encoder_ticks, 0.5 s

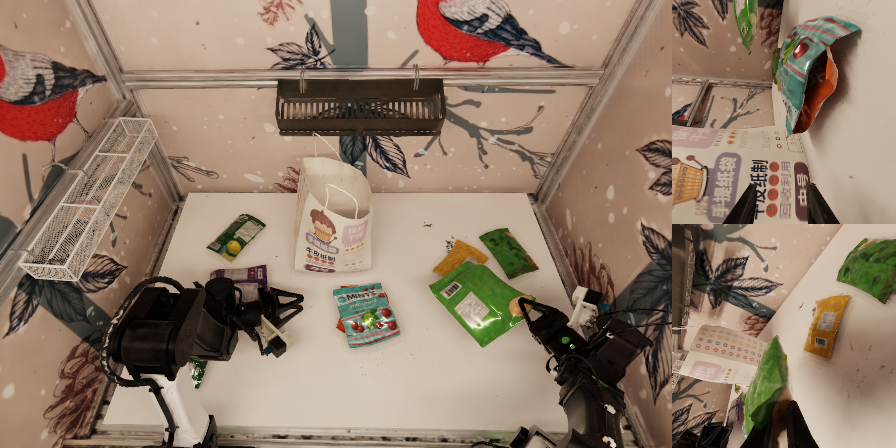R joints -40 56 18 12 -60 37, 282 -351 162, 90 37 -24, 0 -53 -85, 12. L joints -1 107 26 59 66 106, 323 141 83, 35 -92 -18, -17 13 -98, 35. Camera -120 22 909, 64 3 -77, 2 -100 -2
1587,2685,2248,2190,1363,2474,12,2036,3265,2339,2714,2794,3249,35

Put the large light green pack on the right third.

1427,2720,2170,2239,1525,2474,10,2036,3265,2339,2714,2794,3249,34
